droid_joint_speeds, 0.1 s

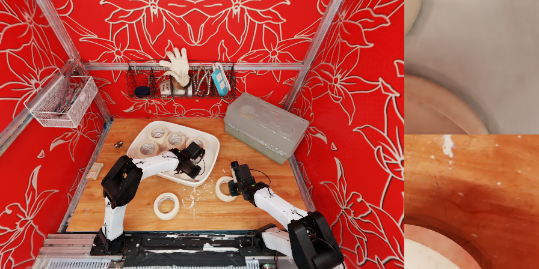R joints 22 68 27 -17 4 6, 257 -213 37, 52 13 -85, 25 -97 0, 26. L joints -43 118 82 -34 -2 -6, 335 -7 27, 27 -20 -94, -61 -79 0, 34. Camera -133 -54 880, 65 0 -76, 0 -100 0

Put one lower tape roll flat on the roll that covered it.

[0.00, 0.00, 0.00, 0.00, 0.00, 0.00, 0.88, 0.01, 0.01, -0.03, 0.06, 0.02, 0.02, 0.87]
